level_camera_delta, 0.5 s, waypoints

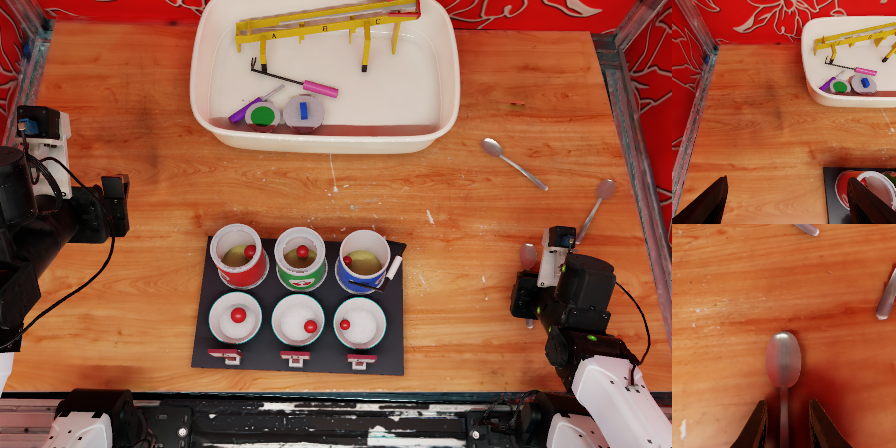R 351 846 251, 7 76 65, 99 0 -11, 28. L -282 592 290, 1 64 77, 100 1 -1, 80. Camera 860, 3 93 37, 100 -3 0

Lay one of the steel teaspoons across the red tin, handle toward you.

R499500500500499501472 L500496500500501500501
